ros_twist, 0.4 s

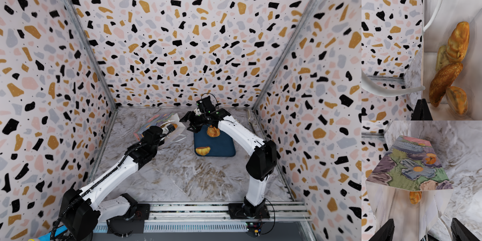R 395 23 229, 30 66 -69, -28 -63 -73, 67. L 340 181 248, 90 2 -44, -37 -51 -78, 2. Camera -133 64 896, 64 -2 -77, -1 -100 2

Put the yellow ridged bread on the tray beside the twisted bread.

right_twist: {linear: {x: -0.024, y: -0.111, z: -0.010}, angular: {x: -0.28, y: -0.36, z: -0.05}}
right_gripper: {position: 0.067}
left_twist: {linear: {x: 0.032, y: 0.016, z: 0.030}, angular: {x: -0.22, y: 0.14, z: 0.08}}
left_gripper: {position: 0.000}
